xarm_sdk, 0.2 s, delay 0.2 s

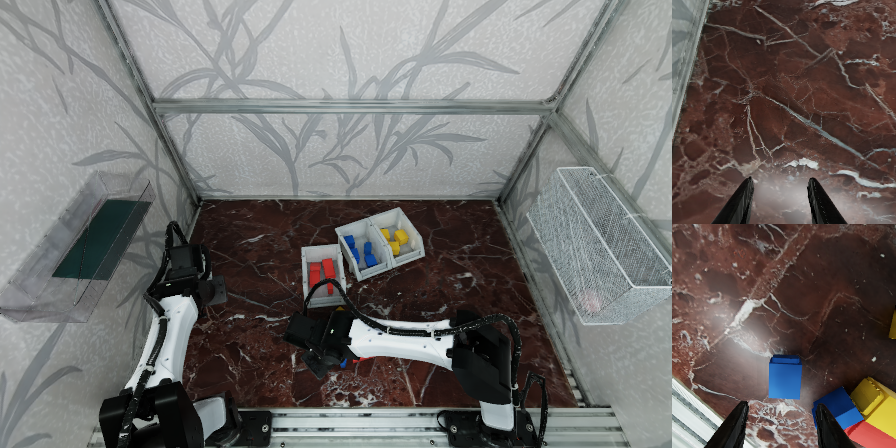R 145 91 68, 14 18 -97, 71 -70 -2, 49. L 290 377 136, 46 12 -88, 24 -97 -1, 39. Camera -106 58 904, 63 0 -78, 0 -100 0
right.set_servo_cartesian([144.6, 91.0, 67.8, -178.6, -13.0, 45.1])
right.set_gripper_position(452)
left.set_servo_cartesian([289.7, 377.3, 135.6, -179.5, -28.6, 13.9])
left.set_gripper_position(355)

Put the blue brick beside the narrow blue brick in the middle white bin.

right.set_servo_cartesian([144.4, 91.3, 51.1, -179.3, -11.4, 45.3])
right.set_gripper_position(462)
